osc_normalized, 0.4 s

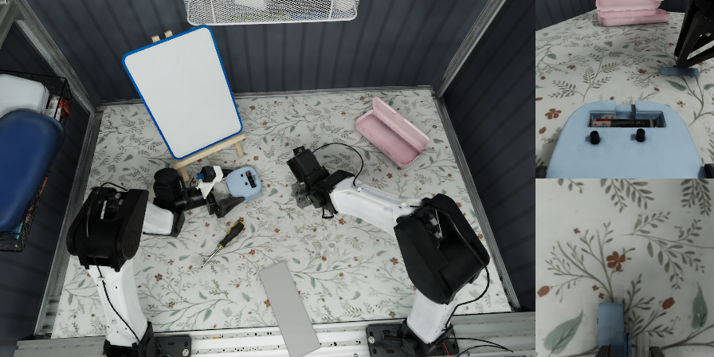R 389 -110 27, 47 -1 -88, 25 -96 15, 21. L 404 101 37, 34 -92 -18, -94 -35 1, 88. Camera 19 10 836, 45 0 -89, -5 -100 -2

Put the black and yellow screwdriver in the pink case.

[-0.142, 0.219, 0.078, 0.134, 0.107, -0.234, 0.47, 0.000, 0.000, 0.000, 0.000, 0.000, 0.000, -0.76]
